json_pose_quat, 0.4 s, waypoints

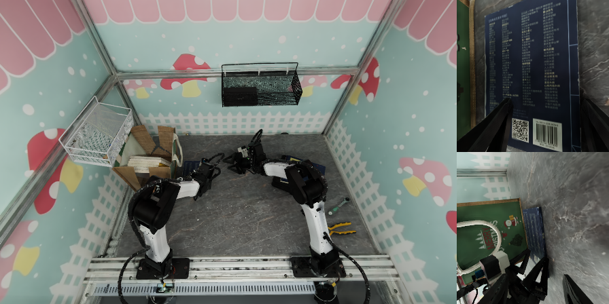R 461 49 78, 24 88 -41, -14 -39 -91, 55. L 406 199 24, 64 22 -73, -1 -96 -29, 70. Camera -129 47 890, 64 0 -77, -1 -100 0
{"right": {"position": [0.461, 0.049, 0.078], "rotation": [0.540, -0.830, 0.124, -0.062], "gripper": 0.055}, "left": {"position": [0.406, 0.199, 0.024], "rotation": [0.139, -0.929, 0.054, -0.339], "gripper": 0.070}}

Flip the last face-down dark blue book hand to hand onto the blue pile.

{"right": {"gripper": 0.054}, "left": {"position": [0.395, 0.245, 0.021], "rotation": [0.143, -0.934, 0.066, -0.321]}}
